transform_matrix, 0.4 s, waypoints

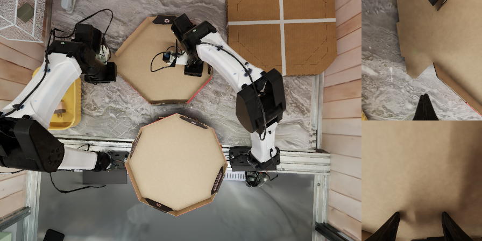R 370 -68 16, 0 -1 -100, 99 -14 0, 60. L 323 260 50, 0 1 -100, 0 -100 -1, 0. Camera 139 -13 739, 2 0 -100, -3 -100 0
right matrix: 0.137 0.991 -0.001 0.370 0.991 -0.137 -0.013 -0.068 -0.013 0.001 -1.000 0.016; gripper: 0.060
left matrix: 1.000 -0.001 0.004 0.323 -0.001 -1.000 0.012 0.260 0.004 -0.012 -1.000 0.050; gripper: 0.000

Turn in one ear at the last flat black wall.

right matrix: 0.136 0.991 -0.011 0.369 0.991 -0.136 -0.014 -0.072 -0.015 -0.009 -1.000 0.009
left matrix: 1.000 -0.002 -0.006 0.324 -0.002 -1.000 0.004 0.261 -0.006 -0.004 -1.000 0.038
